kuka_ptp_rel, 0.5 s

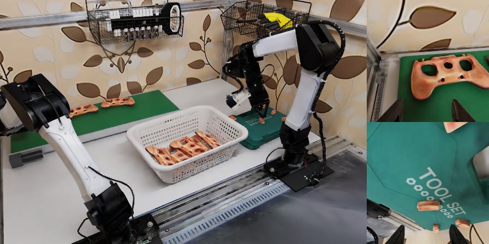R joints 3 86 61 -77 16 -53, 201 -334 105, -17 -27 -95, 85 -52 -1, 52. L joints 22 133 93 6 29 14, 592 470 93, 87 -16 -47, -16 -99 4, 54. Camera -474 383 634, 74 -42 -52, -49 -87 -1

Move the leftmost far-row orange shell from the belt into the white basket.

R: GRIP(51.5)
L: PTP_REL {A1 -0.02, A2 0.03, A3 -0.17, A4 0.17, A5 -0.07, A6 -0.20}
L: GRIP(54.9)
